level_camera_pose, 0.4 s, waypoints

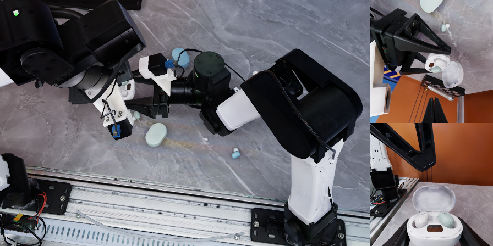R -121 566 339, -100 1 1, 1 -3 100, 59. L -132 482 325, 9 86 51, -93 26 -26, 0. Camera 701, 0 91 42, 100 0 0
R470641335400501501501497600059 L467620331509586551407526474000

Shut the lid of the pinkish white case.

R477640330401501488488500599046 L462622326510587548404521482000
